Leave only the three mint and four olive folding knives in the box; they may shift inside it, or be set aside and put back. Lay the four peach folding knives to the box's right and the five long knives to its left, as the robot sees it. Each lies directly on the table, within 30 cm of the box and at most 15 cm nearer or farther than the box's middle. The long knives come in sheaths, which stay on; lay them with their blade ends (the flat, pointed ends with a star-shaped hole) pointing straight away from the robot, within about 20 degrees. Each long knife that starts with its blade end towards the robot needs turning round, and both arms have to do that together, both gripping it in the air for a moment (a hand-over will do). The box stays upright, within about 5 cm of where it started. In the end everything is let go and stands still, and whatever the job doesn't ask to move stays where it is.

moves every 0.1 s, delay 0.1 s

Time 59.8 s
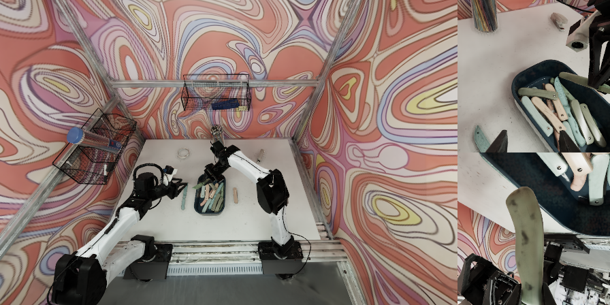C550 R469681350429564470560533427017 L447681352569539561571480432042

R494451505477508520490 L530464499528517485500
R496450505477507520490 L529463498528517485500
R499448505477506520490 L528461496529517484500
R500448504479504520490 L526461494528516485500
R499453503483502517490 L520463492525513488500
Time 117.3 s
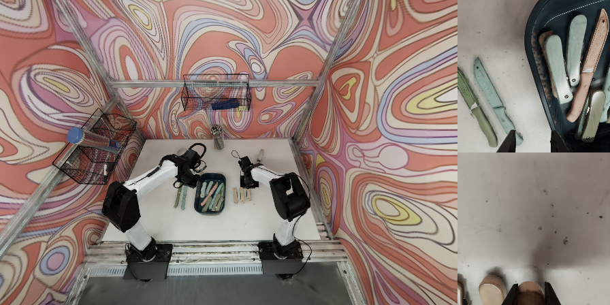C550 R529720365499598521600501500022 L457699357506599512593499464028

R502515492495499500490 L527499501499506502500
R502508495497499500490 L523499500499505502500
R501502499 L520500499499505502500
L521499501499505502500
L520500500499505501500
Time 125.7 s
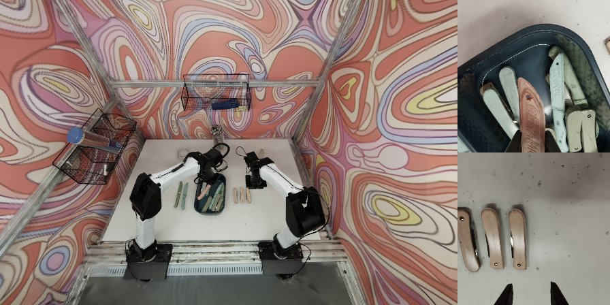C550 R535701353500599512600500502031 L478699362510598516586500449018

hold
L500504499
L501504499
L501504499
L500504499
L500504499
L500504499
L500504499
L500504499
L500504499
L487500500499496500490
L475497501499492499490
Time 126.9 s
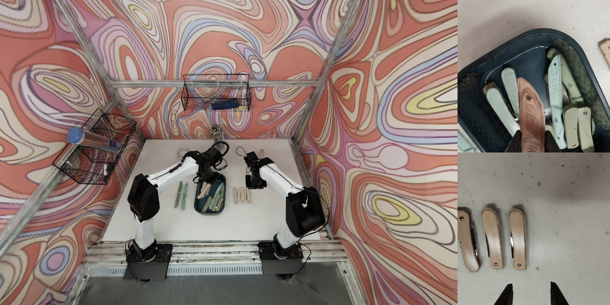C550 R535701353500599512600500502031 L478699362510598516586500449018

L462494501499487498490
L455486505501484496490
L454482507502482494490
L471485506503487494490
L473494505502488494490
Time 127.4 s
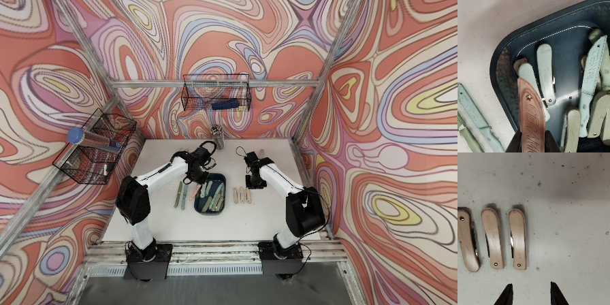C550 R535701353500599512600500502031 L461698361507599515593499464018

L471502504502487495490
L463506503501484494490
L470500507503487495490
L481508509504487494490
L490520508504488494490
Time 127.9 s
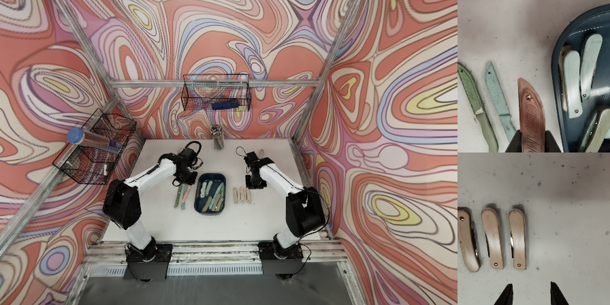C550 R535701353500599512600500502031 L448701361507599515598496480018

L490532506503486494490
L493523507503489495490
L498520512505490495490
L503519514505491495490
L503523510504492496490
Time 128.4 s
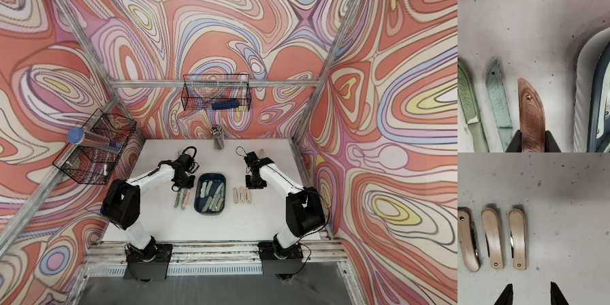C550 R535701353499599512600500502031 L446712361508598517599493491018

L502524508502492497490
L502518507502494497490
L502514507502495497490
L502512506502497498490
L502513505501497498490
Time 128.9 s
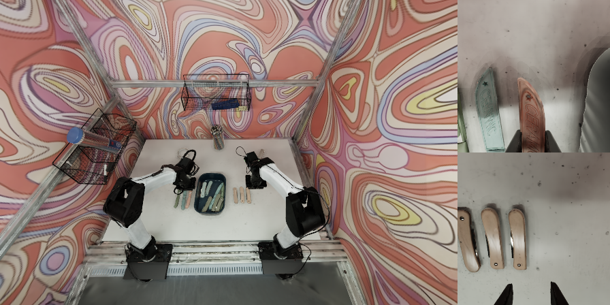C550 R535701353499599512600500502031 L446718361509598519600491497018

L501514504
L500514503
L500513503
L500513503
L500510503
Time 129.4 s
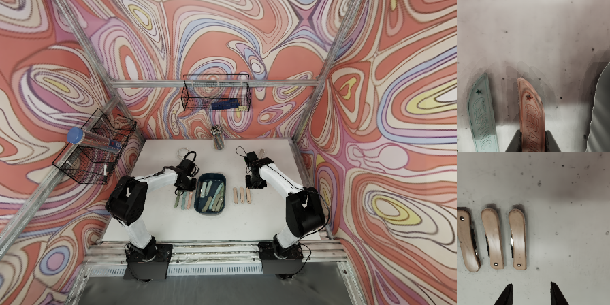C550 R535701353499599512600500502031 L447722362509598519600491497018

L500508502
L500505502
L500505502
L500505502
L500505501
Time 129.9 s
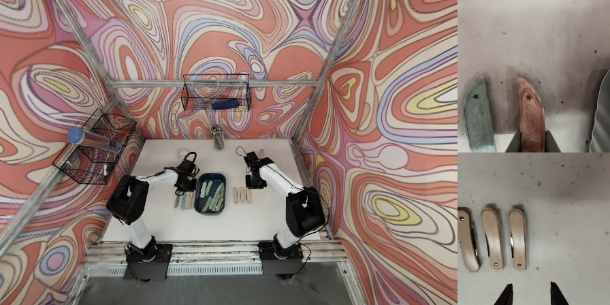C550 R535701353499599512600500502031 L447723362510598519600491498018

L499504501
L499502500500499500514
L499501501500500500510
L499501501500500500508
hold
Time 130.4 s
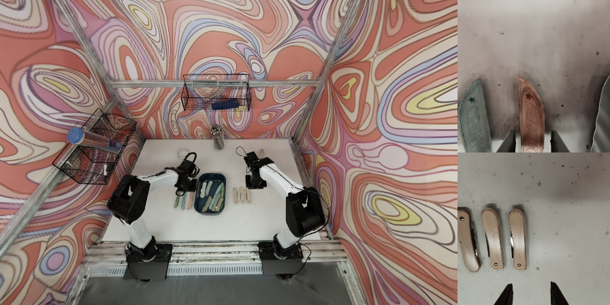C550 R535701353499599512600500502031 L447724362510598519599490498028

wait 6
L498489498
L496479496
L496464495
L496449496
L506433502502507500500
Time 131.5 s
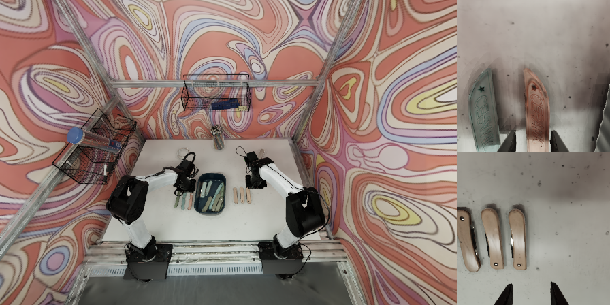C550 R535701353499599512600500502031 L445720360509598517600491500028

L513426504501513500500
L526443499499516501500
L534463488496517503500
L540481479494517504500
L542493479493515504500
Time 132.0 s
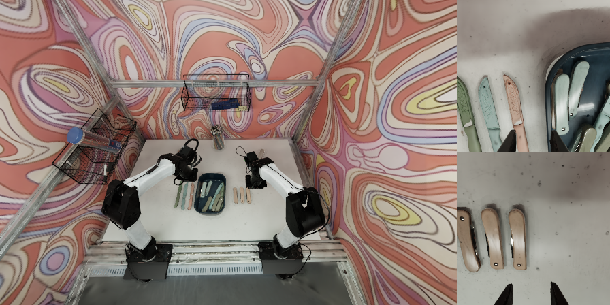C550 R535701353499599512600500502031 L456699363512598518598491483028

L541497483494513504500
L540496486496512503500
L529495491498508502500
L525494492499507501500
L522494493499506501500
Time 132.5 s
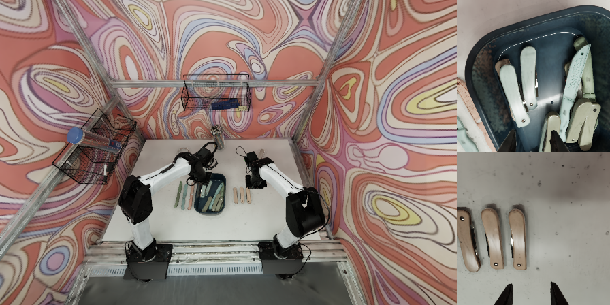C550 R535701353499599512600500502031 L471700359512599512595492469028

L524494494499506501500
L523495493499506501500
L520495493499505501500
L512495494499504501500
L510494496499503501500
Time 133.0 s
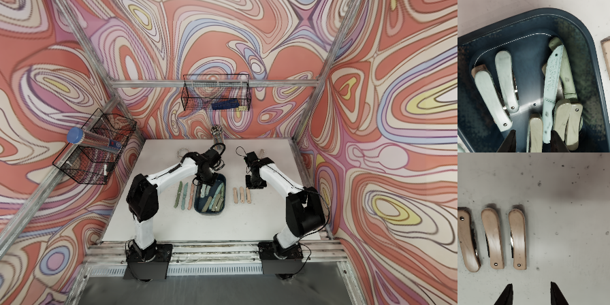C550 R535701353499599512600500502031 L478700358512599510593493463028

L510494496499503501500
L512495495499503501500
L512495494499504501500
L512496494499504501500
L510495495500503500500
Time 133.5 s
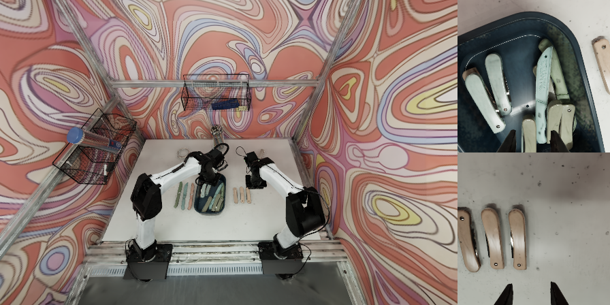C550 R535701353499599512600500502031 L481700358511599509592493461028

L507495496
L505495496
L504495497
L504495497
L503495497
L502496498
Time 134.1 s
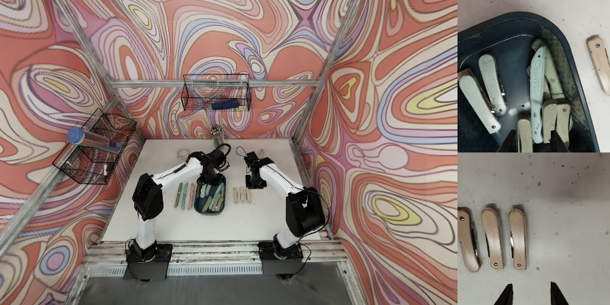C550 R535701353499599512600500502031 L483700357511599509591493460028

L501497499
L500497500
L500498500
hold
hold
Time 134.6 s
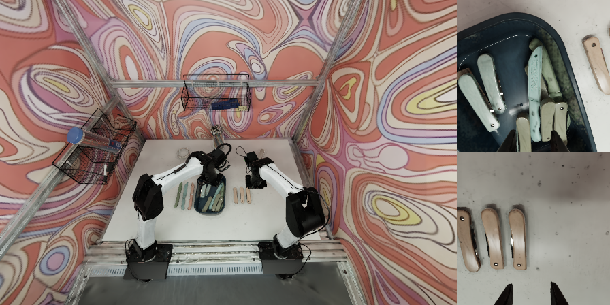C550 R535701353499599512600500502031 L483699357511599509591493459028

hold
L501510501
L502521501
L503535502
L504543503
L506544505
L506532505
L506526505
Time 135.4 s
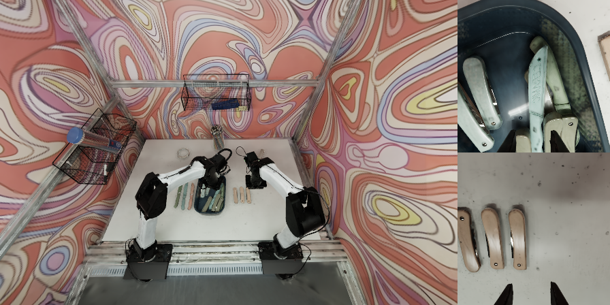C550 R535701353499599512600500502031 L483711357510599507591494459028

L506521505
L505523504
L503525502
L501521501
L501518501
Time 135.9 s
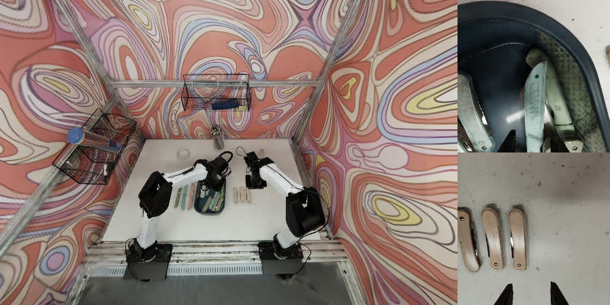C550 R535701353499599512600500502031 L485716358511599509591493459028

L501516501
L501517500
L500519499
L500520499
L499517499
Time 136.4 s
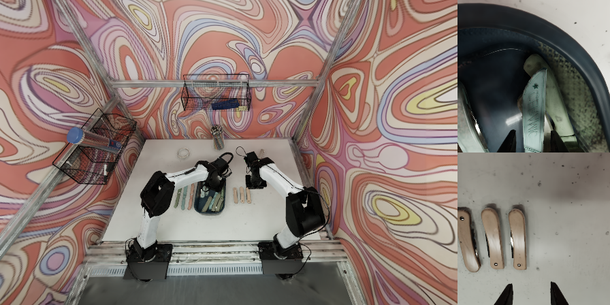C550 R535701353499599512600500502031 L486719359512599509591493459028

L499514499
L499511499
L498511499
L498511498
L498510498
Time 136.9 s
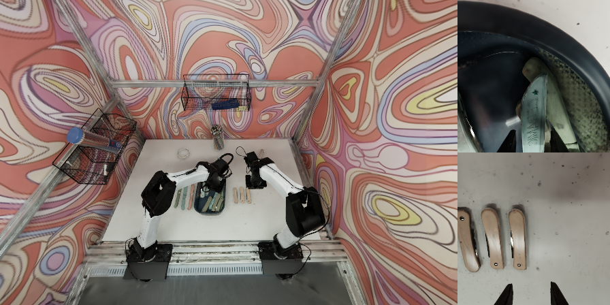C550 R535701353499599512600500502031 L486721359512599509591493459028

L499506499
L500502500
L500502500
L500502500
L499502500
L499502500
L499502500
L499502500
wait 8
L500500499
L499499499
hold
hold
L499499499499500501472
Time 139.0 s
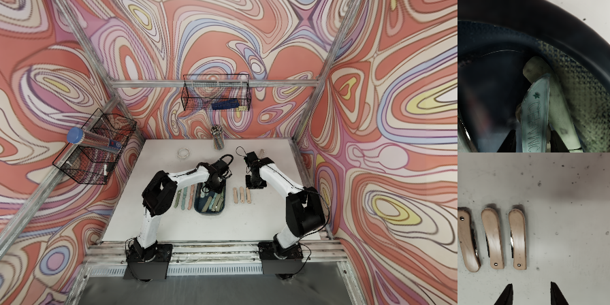C550 R535701353499599512600500502031 L486722359512599509591493459028

L499499499499500501472
L497499500500500502482
L498499500500500502482
L498499500500500502482
L497491500
L497484500
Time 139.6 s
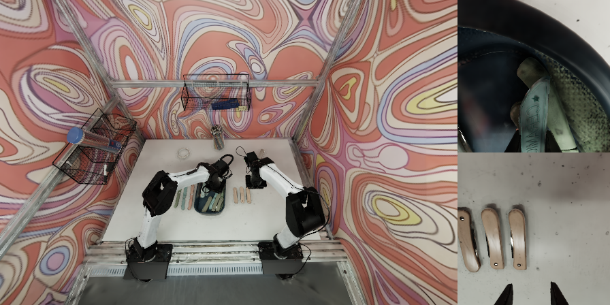C550 R535701353499599512600500502031 L487722358513599508591492459019

L496468500
L497452500
L500439502
L500431502503500497490
L499436500503500496490
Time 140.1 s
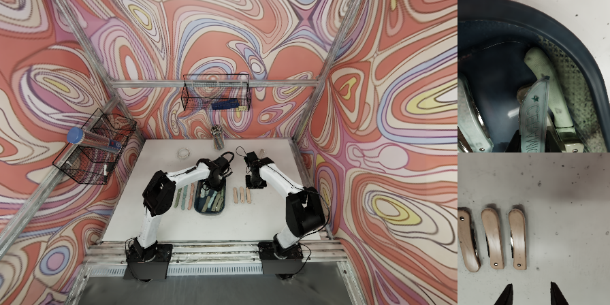C550 R535701353499599512600500502031 L486714358508600505591495459019

L498441499504500496490
L499453499504500495490
L500462500504500495490
L501467501505500495490
L503468503505500494490
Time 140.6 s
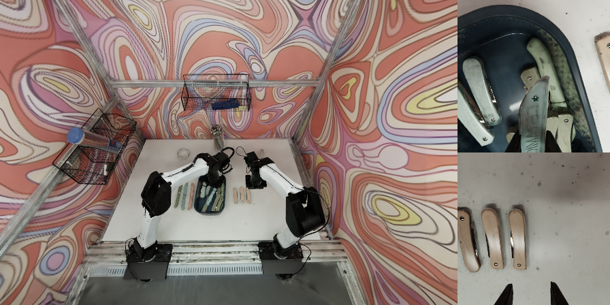C550 R535701353499599512600500502031 L484707357506600503591496459019

L504468504506500494490
L505467505506500493490
L505470505506500493490
L504477504505500495490
L502488502502500497490
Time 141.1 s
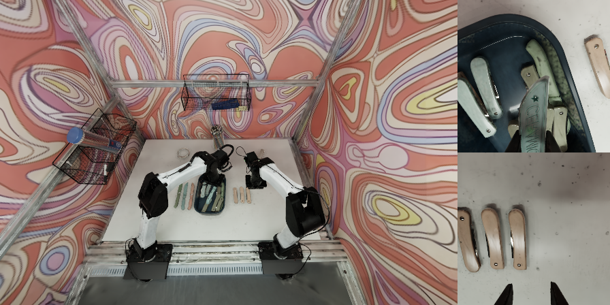C550 R535701353499599512600500502031 L485699358511599508591493459019

hold
L499505499
L499505500
L499505500
L499505500
L500505499
L500505499
L500505499
L500505499
L500505499
L489503500499499501490
L478502501499498501490
L465499502499496501490
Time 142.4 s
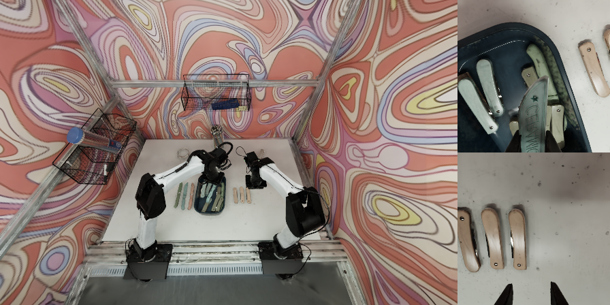C550 R535701353499599512600500502031 L483700358510599507592494460018

L459490504501495500490
L463480505504496498490
L464478505505497497490
L463483504504498498490
L460489503503497499490
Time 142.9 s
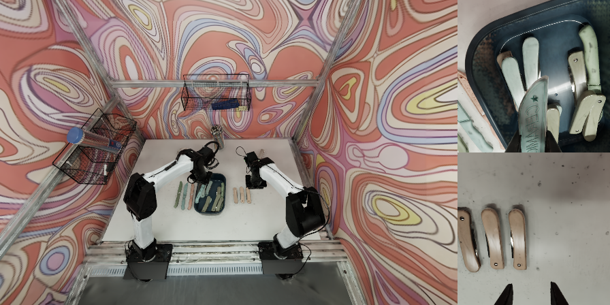C550 R535701353499599512600500502031 L465699359507600505595495469018

L459495504503497499490
L460499504503497499490
L462501504504498498490
L463504505504498498490
L464506506504498498490
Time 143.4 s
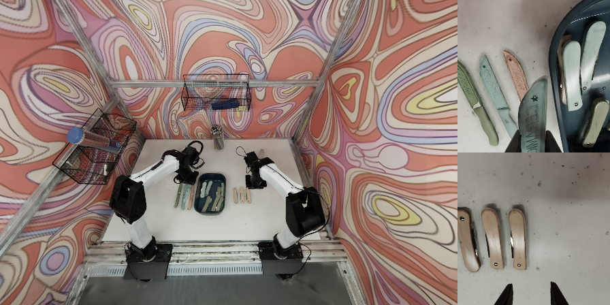C550 R535701353499599512600500502031 L447703359504600503597497477018

L465507507505498499490
L465508508505499499490
L465508507505499499490
L464507509505499499490
L465510509505497500490
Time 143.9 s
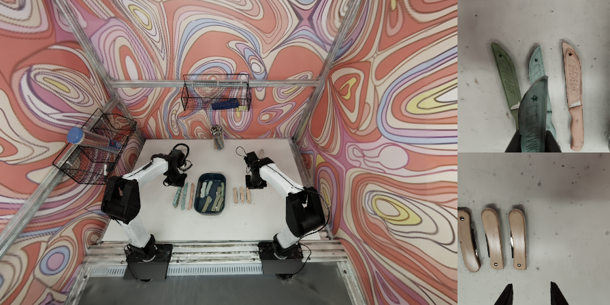C550 R535701353499599512600500502031 L430711360503600502599497485018

L466512508505496500490
L468514508505496501490
L479517507504493502490
L489520507503491503490
R492499493500501500540 L497521506502493502490
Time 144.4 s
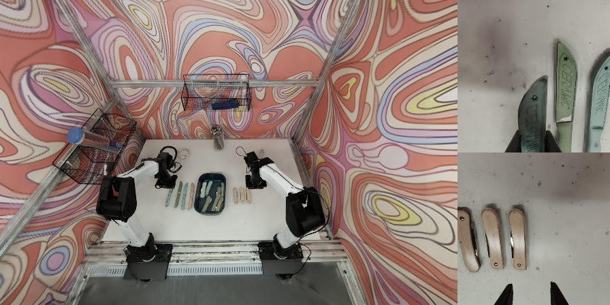C550 R535701353499599512600500502031 L418717361502600504600498494018

R483499486500501500540 L499522504501494502490
R474498477500501500521 L500517504502497502490
R469498471 L501512504503498502490
R475497471500504499500 L500509504503499501490
R477497470500506499500 L500506503
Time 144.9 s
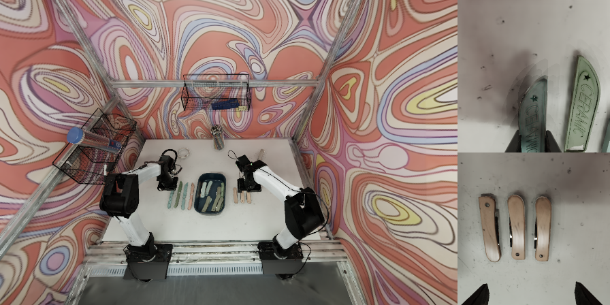C550 R523700346497599512600502505070 L418724362502600504600498499018

R478497469500507498500 L501504502
R476497468500507498500 L501503501
R476497467500507498500 L501503500
R476496469501508498500 L500503500
R477495471501508498500 L500502499
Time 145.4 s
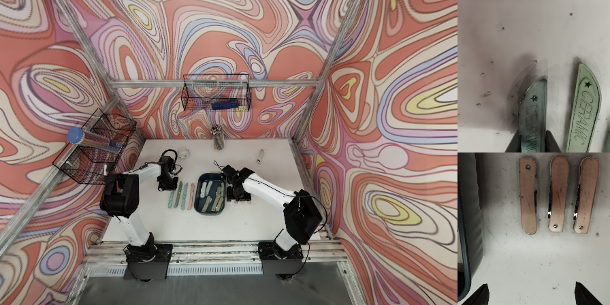C550 R510700334498599511600502503070 L418724362502600505600498499018

R486495482501507498500 L500502499
R488496487501507498500
R490498489501506497500
R490499488501505497500
R490498487501503497500
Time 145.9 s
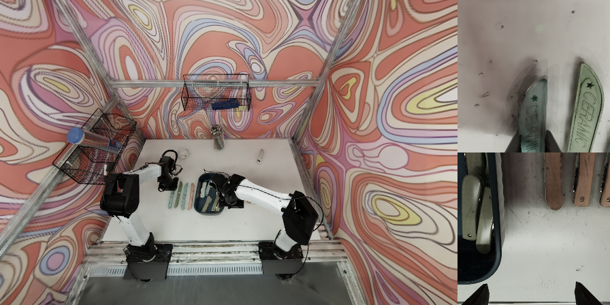C550 R502699327498599511600502499070 L418725362501600505600499499018

R493498490501504497500
R497498495501504497500
R499499496501503497500 L500500500499500500514
R499499496502502497500 L500500500499500500512
R498499495502502497500 L500500500499500500511
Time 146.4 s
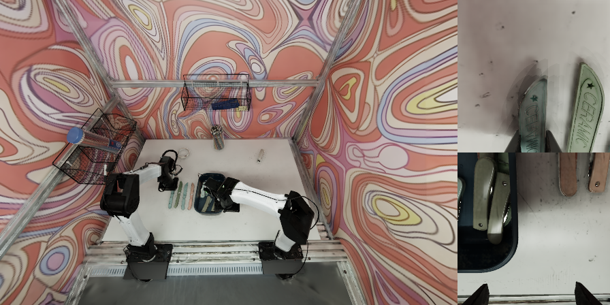C550 R499698324498599511600503497070 L418725362501600505600499499030

R497499494502502497500
R497499495501502497500
R500499497501502497500
R502499499501501497500
R504499500501501497500
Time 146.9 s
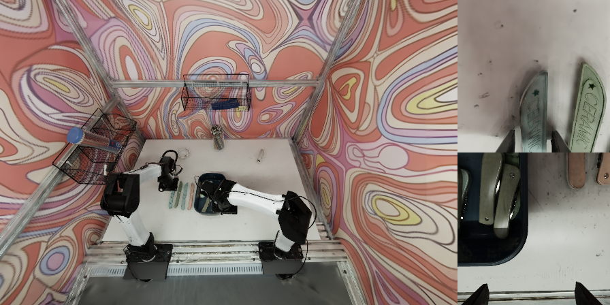C550 R496698322498599511600503496070 L418725362501600505600499499030

R504499500501501497500
R504499500501501497500 L501498501
R504499500502501497500
R503499500
R502499500
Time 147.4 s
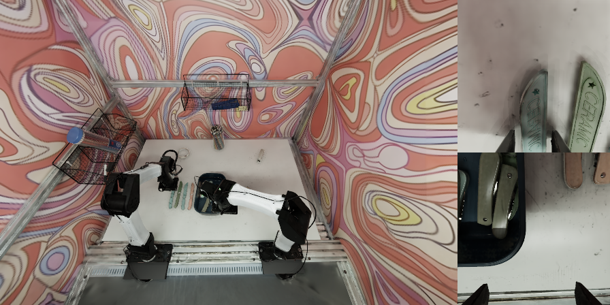C550 R497698321500599512600501495070 L418725362501600504600499499030

hold
hold
hold
hold
hold
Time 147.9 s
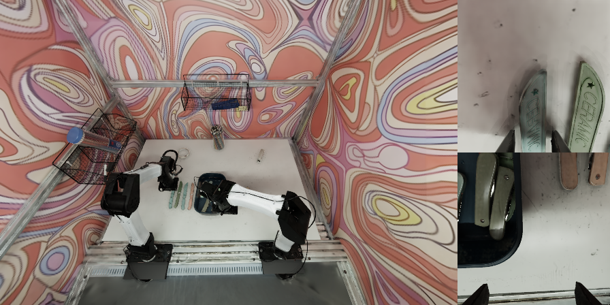C550 R497698322501599513600500495070 L418725362501600504600499499030

R500504501498503499500 L500488500
R500508503497507499500 L500477499
R500514504494513497500 L500463498
R500517505493517497500 L500452497
R500514504493515498500 L499458496
R501514502493517498500 L497462485502500500500
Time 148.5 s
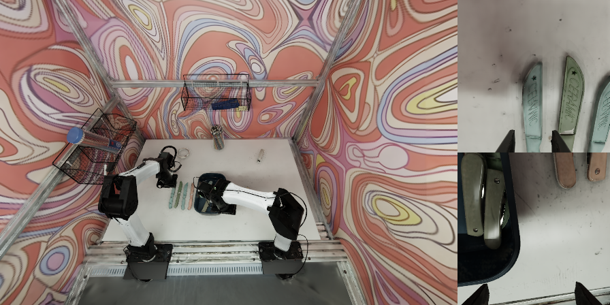C550 R496703324507599508598494483070 L418713364501600506600499499030

R500514501492518498500 L494466473502500501500
R500514501492517499500 L493470470502500501500
R501519501491519498500 L491476469503500501500
R502522501490522497500 L490486470503500501500
R502528499491519498500 L492496476
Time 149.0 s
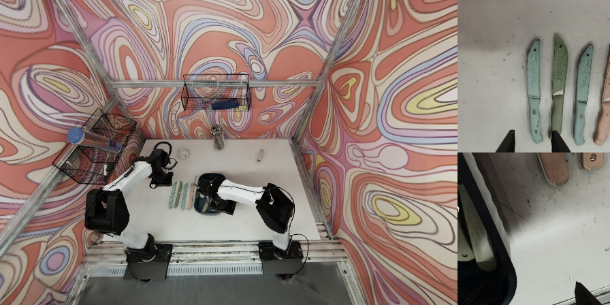C550 R496710326512599500592488464070 L418701356501599512600499499030

R503533497492515499500 L494499485
R503528495495509500500 L495501494
R503524495496506501500 L495502496
R503520496497504502500 L495502496
R503517496497503502500 L495502496
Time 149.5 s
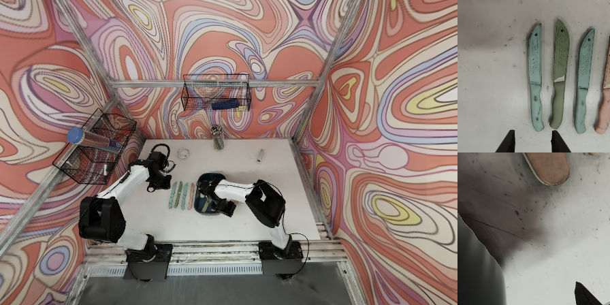C550 R497719326514599494588484454070 L417701353501599512600499499030

R503513496497502501500 L496502497
R503510496497502501500 L498500499
R503508496497502501500
R504507496497502500500
R505506495496502500500
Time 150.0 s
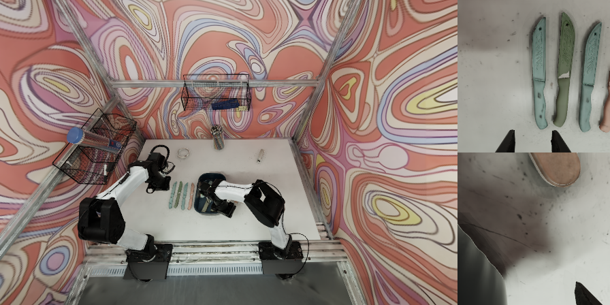C550 R496720326513599495588486454070 L416701352500599512600500499030

R505506495496502500500
R505505499497501500500
R505504502
R506504505
R507503507
